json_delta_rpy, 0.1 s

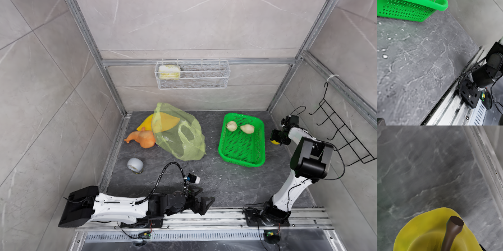R 433 -493 67, 42 -19 -88, -39 -92 1, 55. L 77 -1 144, 35 -87 -33, -63 -49 61, 93. Camera -123 76 883, 64 0 -77, -1 -100 0

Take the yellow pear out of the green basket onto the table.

{"right": {"position": {"x": 0.1, "y": 0.0, "z": -4.7}, "rotation": {"roll": 0.2, "pitch": 0.1, "yaw": 0.1}, "grip": 0.54}, "left": {"grip": 1.00}}
